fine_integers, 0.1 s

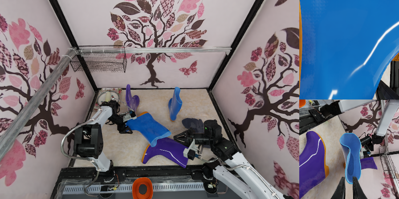R 132 -92 247, 16 95 -28, 39 20 90, 13. L 266 186 111, -11 -62 -78, -94 -20 29, 81. Camera -123 60 882, 64 -1 -77, -2 -100 0
13152,-9157,24681,-6276,-23461,-18097,1338,26563,18629,11133,20181,-14764,3952,8124

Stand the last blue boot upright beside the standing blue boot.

13005,-9102,24663,-6212,-23456,-18072,1663,26563,18629,11133,20181,-14764,3952,3973
